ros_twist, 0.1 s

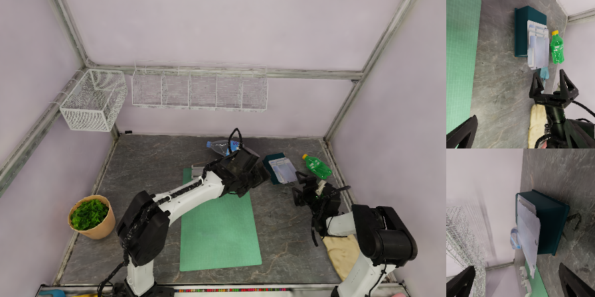R 451 -232 94, 89 38 -26, -24 -10 -97, 92. L 371 -43 194, 47 -55 -70, 24 -68 69, 92. Camera -95 85 881, 66 1 -75, 7 -100 6

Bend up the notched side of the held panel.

right_twist: {linear: {x: 0.030, y: 0.011, z: -0.033}, angular: {x: -0.02, y: 0.08, z: -0.07}}
right_gripper: {position: 0.092}
left_twist: {linear: {x: 0.000, y: 0.000, z: 0.000}, angular: {x: 0.00, y: 0.00, z: 0.00}}
left_gripper: {position: 0.092}
